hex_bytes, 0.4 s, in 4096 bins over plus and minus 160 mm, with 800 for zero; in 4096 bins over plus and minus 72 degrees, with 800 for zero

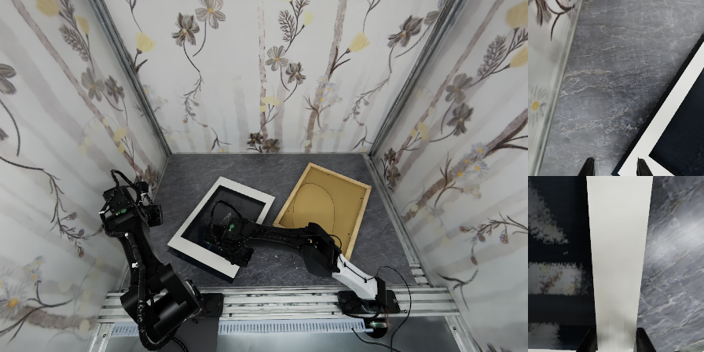R -86 838 278, -2 100 -1, 91 2 -41, 24. L -388 695 389, -12 82 56, 98 1 20, 28. Camera 880, 1 77 64, 100 -1 0

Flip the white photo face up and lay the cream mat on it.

7D67C0827800800800C96800800800800800800B2E
